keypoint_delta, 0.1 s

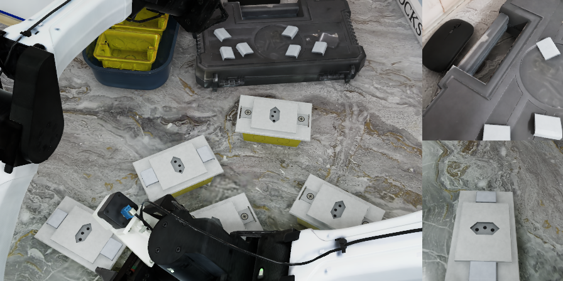R -110 636 242, -74 52 42, 48 -1 87, 89. L 10 613 663, 61 66 44, 59 -1 -81, 39. Camera 746, 1 84 54, 100 -1 0

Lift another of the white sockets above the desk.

R475515509498501496502501504 L500500500503500497497500504
